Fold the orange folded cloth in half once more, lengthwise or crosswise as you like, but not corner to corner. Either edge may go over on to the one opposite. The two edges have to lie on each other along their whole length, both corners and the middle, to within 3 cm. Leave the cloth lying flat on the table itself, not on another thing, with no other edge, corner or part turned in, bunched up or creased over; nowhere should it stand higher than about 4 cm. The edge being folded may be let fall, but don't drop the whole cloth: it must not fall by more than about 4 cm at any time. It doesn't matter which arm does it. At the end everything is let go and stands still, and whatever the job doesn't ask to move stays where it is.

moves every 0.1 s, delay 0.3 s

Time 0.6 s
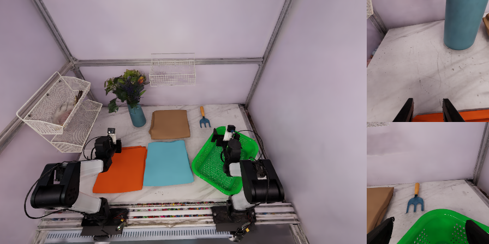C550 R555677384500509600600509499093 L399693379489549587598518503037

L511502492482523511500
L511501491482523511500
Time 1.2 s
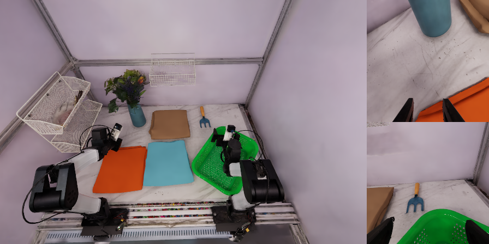C550 R555677384500509600600509499093 L403691379504567574590530468037

L511508487479522510500
L512507486479523510500
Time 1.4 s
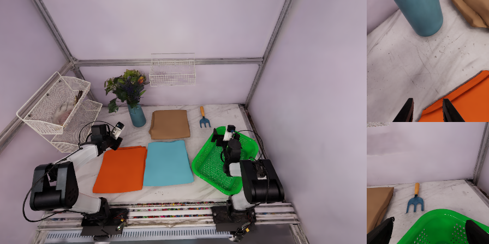C550 R555677384500509600600509499093 L404690379507572569584533457037

L512506485479523510500
L513506484479523510500
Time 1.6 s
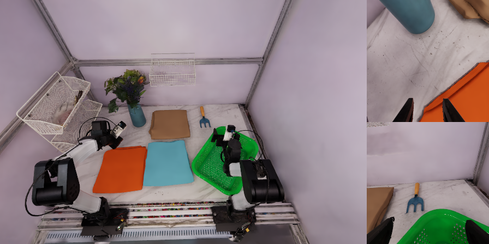C550 R555677384500509600600509499093 L404690379509578561578533447037

L512506483479523510500
L510506483479523511500
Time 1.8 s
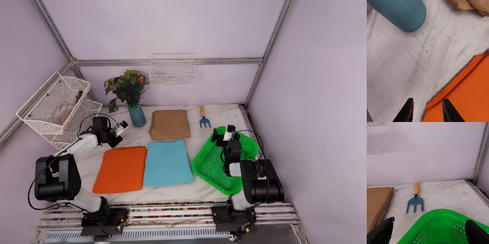C550 R555677384500509600600509499093 L405690380510584554571532437037

L509505482479522511500
L509505481478522511500
